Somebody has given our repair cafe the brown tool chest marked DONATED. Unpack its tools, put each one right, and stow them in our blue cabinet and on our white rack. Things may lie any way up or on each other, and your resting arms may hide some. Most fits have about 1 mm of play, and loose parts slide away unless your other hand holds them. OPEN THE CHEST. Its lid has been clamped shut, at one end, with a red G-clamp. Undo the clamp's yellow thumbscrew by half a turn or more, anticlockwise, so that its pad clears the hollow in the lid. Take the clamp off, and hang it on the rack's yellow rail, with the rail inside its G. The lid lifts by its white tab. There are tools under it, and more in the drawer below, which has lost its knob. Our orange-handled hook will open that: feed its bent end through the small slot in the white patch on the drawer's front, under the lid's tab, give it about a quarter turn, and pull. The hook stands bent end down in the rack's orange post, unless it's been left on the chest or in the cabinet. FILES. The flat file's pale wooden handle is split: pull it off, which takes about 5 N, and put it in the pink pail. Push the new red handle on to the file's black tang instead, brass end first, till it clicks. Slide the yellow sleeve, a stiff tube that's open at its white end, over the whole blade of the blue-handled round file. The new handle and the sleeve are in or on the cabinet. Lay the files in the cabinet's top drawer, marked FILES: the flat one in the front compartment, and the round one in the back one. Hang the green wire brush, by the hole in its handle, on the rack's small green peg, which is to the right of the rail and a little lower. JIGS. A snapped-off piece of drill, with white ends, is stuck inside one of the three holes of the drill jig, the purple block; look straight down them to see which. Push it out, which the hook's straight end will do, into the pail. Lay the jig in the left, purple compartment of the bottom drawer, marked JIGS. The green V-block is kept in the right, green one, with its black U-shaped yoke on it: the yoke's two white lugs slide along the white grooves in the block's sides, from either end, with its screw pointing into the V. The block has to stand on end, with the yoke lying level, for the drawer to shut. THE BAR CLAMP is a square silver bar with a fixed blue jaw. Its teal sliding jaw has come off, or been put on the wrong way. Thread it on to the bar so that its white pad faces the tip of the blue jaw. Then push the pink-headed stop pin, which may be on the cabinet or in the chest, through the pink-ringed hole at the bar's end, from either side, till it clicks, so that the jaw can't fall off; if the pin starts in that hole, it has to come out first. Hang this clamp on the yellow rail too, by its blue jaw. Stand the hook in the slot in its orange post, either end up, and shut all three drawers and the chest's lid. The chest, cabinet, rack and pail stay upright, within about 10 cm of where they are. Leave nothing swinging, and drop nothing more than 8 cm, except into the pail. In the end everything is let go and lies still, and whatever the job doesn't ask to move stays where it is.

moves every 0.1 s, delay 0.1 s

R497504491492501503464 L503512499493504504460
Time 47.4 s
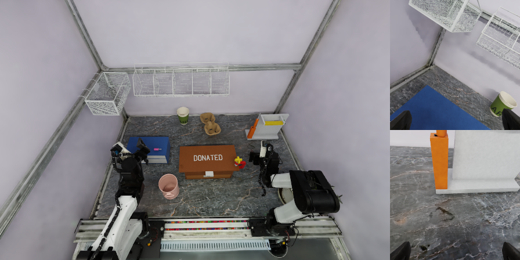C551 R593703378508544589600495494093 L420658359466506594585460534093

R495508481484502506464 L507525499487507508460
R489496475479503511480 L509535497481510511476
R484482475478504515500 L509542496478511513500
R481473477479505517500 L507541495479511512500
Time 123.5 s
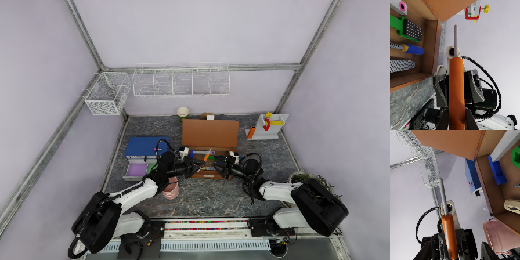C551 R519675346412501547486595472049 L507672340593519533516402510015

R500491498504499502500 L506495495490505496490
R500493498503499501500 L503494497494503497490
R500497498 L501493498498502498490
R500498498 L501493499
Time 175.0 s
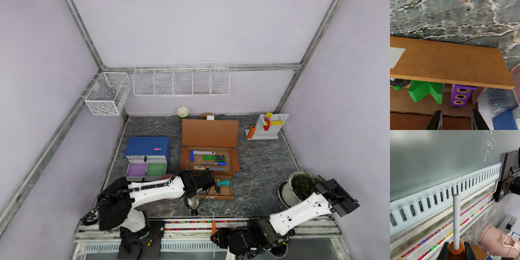C551 R515705268432573507427432505014 L494702323500592539400502496030

L492515494497503505500
L491512494497502504500
L492511494497501504500
L491511494497501504500
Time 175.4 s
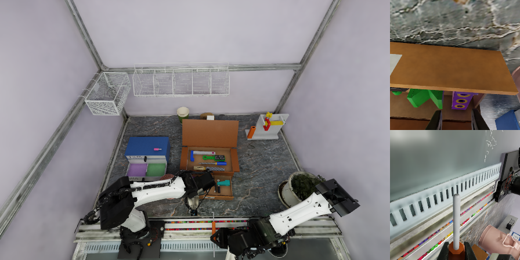C551 R515705268432573507427432505014 L494703323500592539400501498030

L491511494497501504500
L492510495497501504500
L495506496498500502500
L498503498
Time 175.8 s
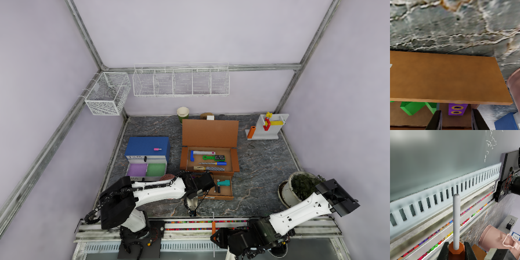C551 R515705268432573507427432505014 L493705322498593538400499499030

L499501498
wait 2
L501505502
L503509505500500499500
L503511506
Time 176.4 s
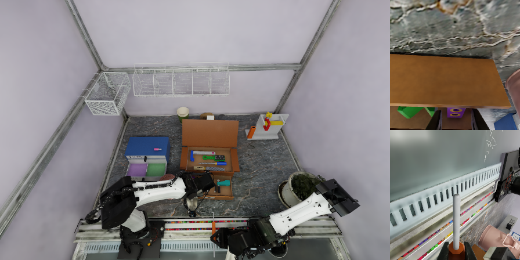C551 R515705268432573507427432505014 L493706322497593537400497499030

L504511506
L501512506
L501515506
L501515506
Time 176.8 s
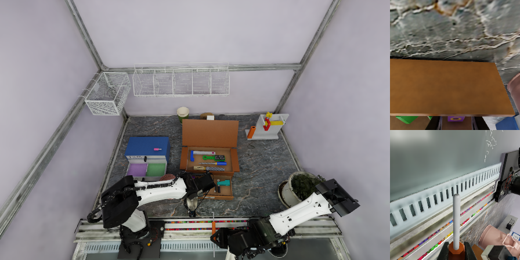C551 R515705268432573507427432505014 L493707322497593538400497500030

L500517504
L499520503
L498522501497499500500
L498522499496499501500
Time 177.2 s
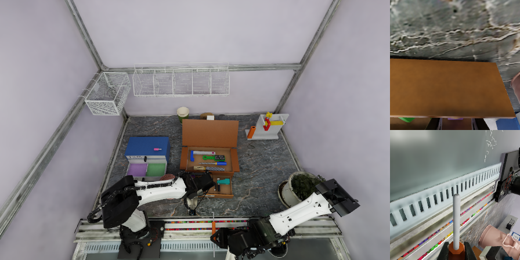C551 R515705268432573507427432505014 L493707325498591541400497500030

L498522496495500501500
L498522495494500501500
L498522494494500501500
L497522494493499501500
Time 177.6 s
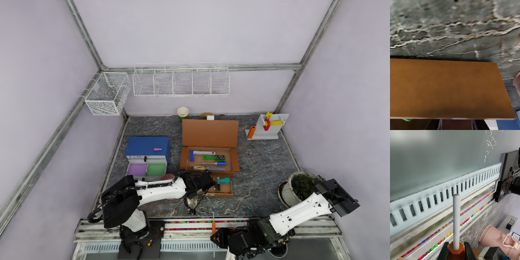C551 R515705268432573507427432505014 L493707326498590543400497500030

L497522494493499500500
L498522493493499500500
L497522493493500501500
L497522493493500501500
L498522493493500501500
L497522493493499501471
L497522493493499501471
L503522492493500498488
L503516490493500498500
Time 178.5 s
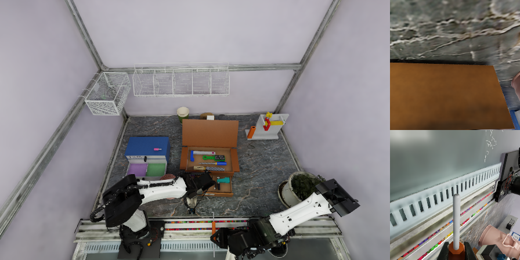C551 R515705268432573507427432505014 L492709327495590543400495499000

L502516489492501498500
L502516490492500498500
L502516490492500498500
L502516489492501498500
L502516489492501498500
L502516489492501498500
L502516489492501498500
L502516489492501498500
L502516489492501498500
L502516489492501498500
L498513486486497499500
L494509483481493500500
L495504484478490499500
L495498486478489499500
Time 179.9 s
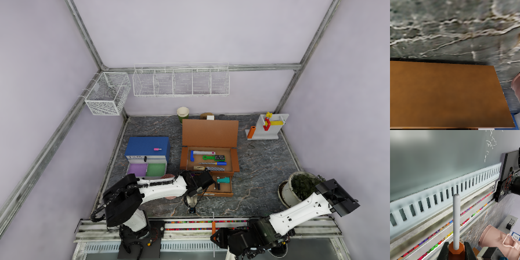C551 R515705268432573507427432505014 L492709327495592538400496496000

L496493490481488499500
L498488494484488498500
L501489493490490498500
L502491492496493498500
